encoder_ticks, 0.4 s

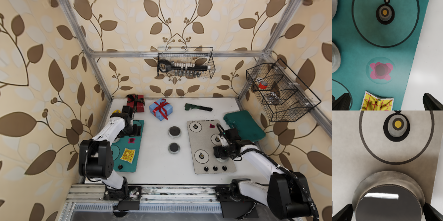R joints 5 68 33 -39 1 1, 217 -284 49, 26 2 -97, 9 -100 1, 93. L joints -4 91 66 -54 -2 -9, 314 292 105, 17 3 -99, 10 -99 -2, 93. Camera -117 54 888, 63 1 -78, 1 -100 -1
2109,2824,2419,1600,2057,2054,93,2006,3084,2795,1428,2020,1943,93

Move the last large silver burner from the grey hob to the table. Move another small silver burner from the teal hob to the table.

2109,2824,2419,1600,2057,2054,93,2242,3162,2886,1429,2042,2017,93
